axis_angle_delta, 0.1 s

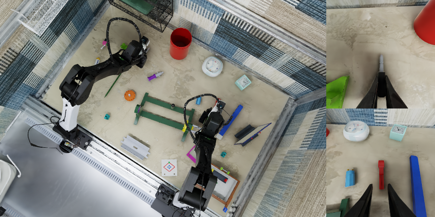R 465 -238 56, 75 7 -66, 8 -100 -1, 34. L 542 231 15, 62 -3 -78, -4 -100 0, 14. Camera 163 -126 1189, 16 9 -98, 53 -85 0

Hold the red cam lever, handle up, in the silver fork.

right position: 0.1 -0.2 -0.2; rotation: -0.48 0.69 -0.55 0.4; gripper: 3.3
left gripper: 0.0
